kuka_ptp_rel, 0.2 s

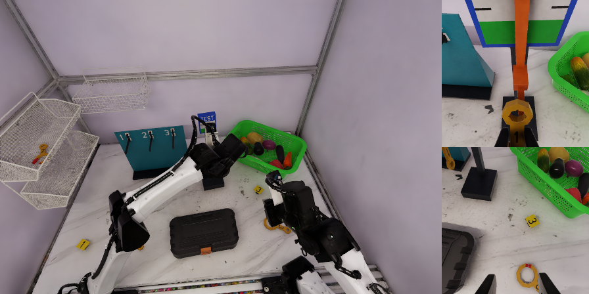R joints 19 32 46 -53 7 0, 201 -245 225, 75 16 -64, 27 -96 8, 36. L joints -57 130 137 -64 -51 -48, 397 -65 258, 84 13 -53, 13 -99 -3, 10. Camera -126 -65 822, 69 -5 -72, -8 -100 -1

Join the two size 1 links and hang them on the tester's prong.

R: GRIP(37.2)
L: PTP_REL {A1 -0.39, A2 -4.75, A3 -14.06, A4 16.04, A5 -5.36, A6 5.67}
L: GRIP(0.0)
